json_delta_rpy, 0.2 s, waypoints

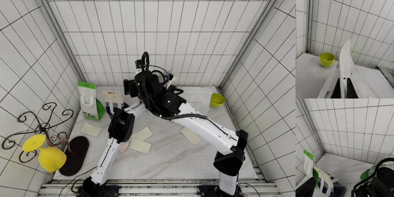R 399 113 403, 89 38 -24, 37 -92 -9, 91. L 493 -146 225, -1 -100 3, -95 1 30, 5. Camera -50 59 803, 64 0 -77, 0 -100 0

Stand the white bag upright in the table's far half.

{"right": {"rotation": {"roll": 0.1, "pitch": 0.0, "yaw": 0.0}}, "left": {"position": {"x": -1.0, "y": -1.0, "z": -3.1}, "rotation": {"roll": -0.3, "pitch": 0.0, "yaw": 0.0}, "grip": 0.31}}
